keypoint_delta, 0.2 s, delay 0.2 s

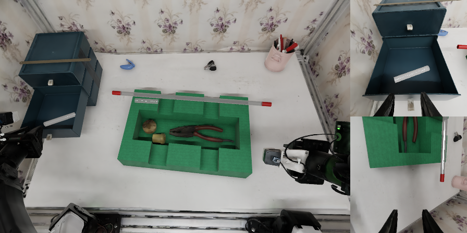R 277 545 172, -19 84 51, 14 -49 86, 32. L -457 560 262, -6 44 89, 100 6 3, 32. Camera 748, -4 88 47, 100 4 0

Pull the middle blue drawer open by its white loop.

R500500500499502496500498504 L505478546500572444509578442
